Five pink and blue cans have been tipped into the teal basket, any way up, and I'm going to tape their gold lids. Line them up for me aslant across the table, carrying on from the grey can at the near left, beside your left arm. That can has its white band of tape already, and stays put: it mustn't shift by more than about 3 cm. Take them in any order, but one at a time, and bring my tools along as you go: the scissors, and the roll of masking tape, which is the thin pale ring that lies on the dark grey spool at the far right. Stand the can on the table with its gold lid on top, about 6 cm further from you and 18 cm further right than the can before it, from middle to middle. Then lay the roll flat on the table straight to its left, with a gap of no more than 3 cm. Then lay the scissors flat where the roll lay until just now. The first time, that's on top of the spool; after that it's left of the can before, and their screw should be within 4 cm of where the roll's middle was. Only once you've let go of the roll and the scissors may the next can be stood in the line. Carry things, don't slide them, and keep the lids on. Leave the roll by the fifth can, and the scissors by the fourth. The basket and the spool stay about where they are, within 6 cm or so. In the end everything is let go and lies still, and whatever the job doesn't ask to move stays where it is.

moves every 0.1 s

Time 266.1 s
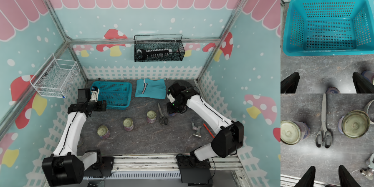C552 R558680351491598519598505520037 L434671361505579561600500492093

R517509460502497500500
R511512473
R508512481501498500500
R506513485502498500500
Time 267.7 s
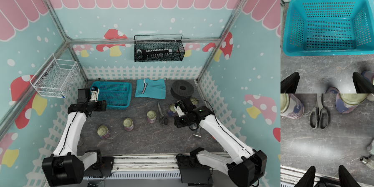C552 R566684333489597523597505523037 L434671361505579561600500492093

R498507502
R498506502
R498504502
R499502501
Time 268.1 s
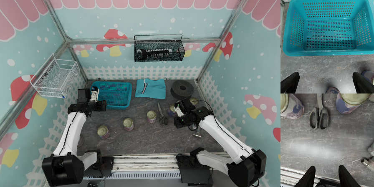C552 R566686333489596524597505524037 L434671361505579561600500492093

hold
hold
hold
hold
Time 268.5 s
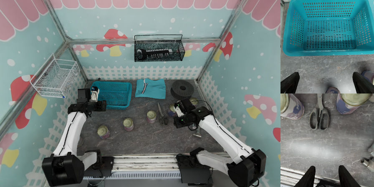C552 R566686333489596524597505524037 L434671361505579561600500492093

hold
hold
hold
hold
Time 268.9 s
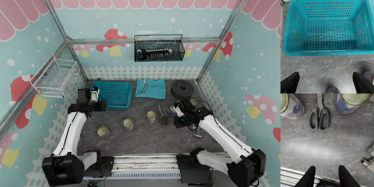C552 R566686333489596524597505524037 L434671361505579561600500492093

hold
hold
hold
hold
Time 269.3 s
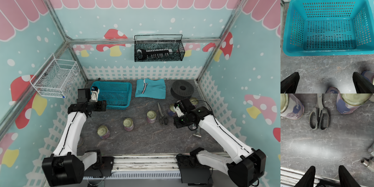C552 R566686333489596524597505524037 L434671361505579561600500492093

done
